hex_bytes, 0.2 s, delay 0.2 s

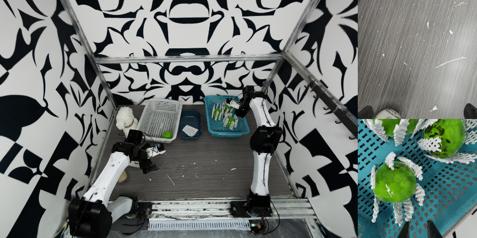R 401 774 669, 2 95 32, 63 -26 73, 21. L -134 763 334, 47 87 17, 34 0 -94, 91. Camera 907, 0 78 63, 100 0 0

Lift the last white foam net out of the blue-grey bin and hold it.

803800801800800800C1A800800800800800800007
